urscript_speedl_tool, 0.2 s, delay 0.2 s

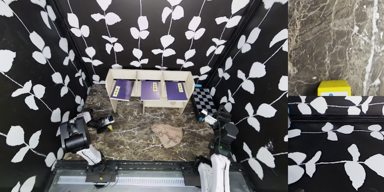R 464 600 376, 34 1 94, 1 -100 1, 69. L -257 863 376, 53 84 14, 33 -4 -94, 37. Camera 893, 1 78 63, 100 -2 0

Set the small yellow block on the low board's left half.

speedl(in_tool([0.000, 0.000, 0.000, 0.00, 0.00, 0.00]), a=5) # right
rq_move(63) # right
speedl(in_tool([0.039, -0.009, -0.109, 0.05, -0.02, 0.04]), a=5) # left
rq_move(255) # left
